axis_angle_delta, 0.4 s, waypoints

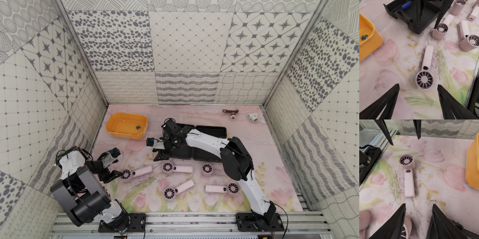R 291 179 94, -18 71 -68, 98 20 -5, 49. L 214 353 112, 32 -58 -75, -85 -52 3, 77. Camera -120 62 886, 64 -1 -77, -1 -100 1

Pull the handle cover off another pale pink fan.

right position: -3.2 2.1 -0.2; rotation: 0.53 -0.40 0.75 4.1; gripper: 5.0
left position: -3.1 0.0 -2.5; rotation: 0.77 -0.21 -0.60 2.5; gripper: 7.8
